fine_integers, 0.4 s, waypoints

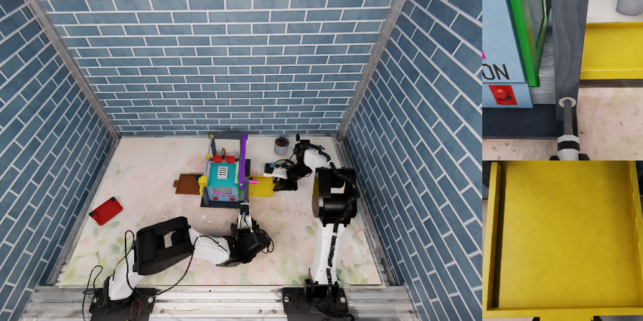R 404 -217 55, 2 58 -82, 100 -5 -1, 30. L 286 -92 35, 95 -5 -32, -5 -100 2, 14. Camera -120 -86 875, 63 1 -78, 0 -100 -2
40404,-21732,5455,-19241,-18182,-5964,2958,28580,-9170,3508,25133,-409,18120,1387

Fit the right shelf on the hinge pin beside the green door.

40423,-21749,5440,-19258,-18193,-5952,0,29709,-9276,3623,25105,-387,17893,1110
